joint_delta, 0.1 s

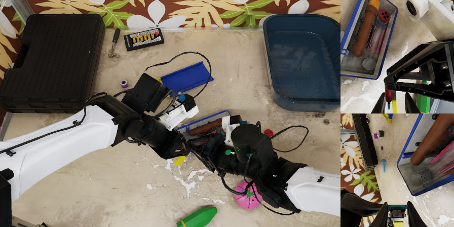R joints 43 89 28 30 -14 82, 258 -4 77, 43 75 -51, -26 -44 -86, 27. L joints -35 95 61 -32 32 1, 247 23 95, -4 -62 -78, -67 -57 48, 27. Camera 18 24 703, 47 5 -88, 3 -100 -4

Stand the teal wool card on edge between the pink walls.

R500500502504498500493 L500501485510486487499
